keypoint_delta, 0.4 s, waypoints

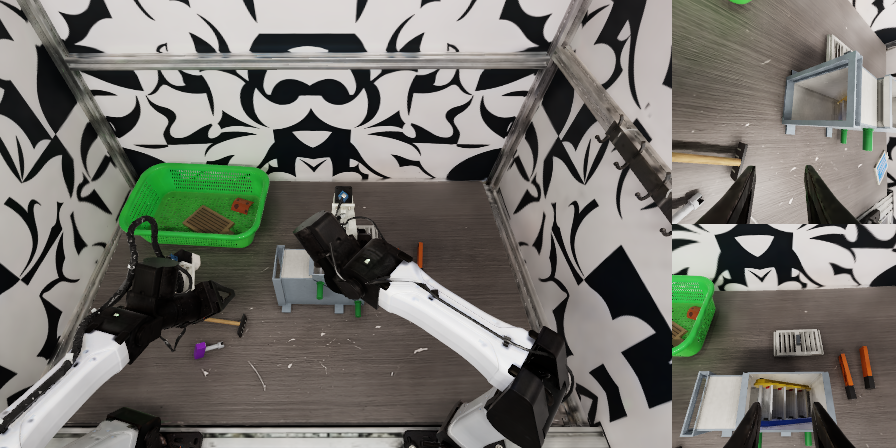R 17 610 447, 1 58 81, 100 0 -1, 34. L -236 748 380, 47 69 55, 79 -61 8, 34. Camera 884, 1 79 62, 100 -1 0

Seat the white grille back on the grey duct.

R501486570496555445504547455 L500500500504497500497503499
